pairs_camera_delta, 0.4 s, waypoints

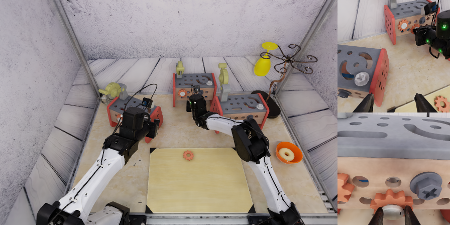R 149 -75 1054, 2 -50 87, 100 -1 -3, 26. L -72 32 774, 30 -30 91, 94 25 -23, 50. Camera 848, -2 -65 -76

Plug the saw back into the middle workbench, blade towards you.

R: position x=-7 y=+2 z=-1 rotation rx=+0.4 ry=-1.0 rz=-0.2 grip=-12 | L: position x=+0 y=+0 z=+0 rotation rx=+0.2 ry=+0.2 rz=+0.4 grip=-1
